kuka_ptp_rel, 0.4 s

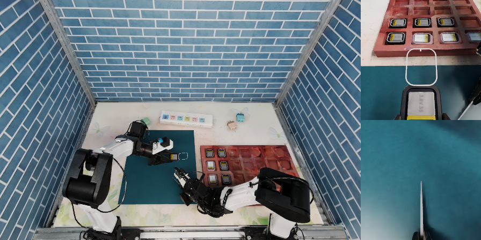R joints 67 102 36 23 18 16, 205 41 16, 55 51 -65, 68 -73 0, 3. L joints -12 99 56 -25 58 65, 305 95 106, 0 -86 -50, -100 -1 0, 36. Camera -121 65 881, 64 -2 -77, -1 -100 2

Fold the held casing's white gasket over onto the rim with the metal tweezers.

R: PTP_REL {A1 -0.05, A2 -1.23, A3 0.21, A4 -1.22, A5 0.05, A6 -0.22}
R: GRIP(0.0)
L: PTP_REL {A1 -0.01, A2 -0.17, A3 -0.16, A4 0.02, A5 -0.27, A6 -0.20}
L: GRIP(29.2)
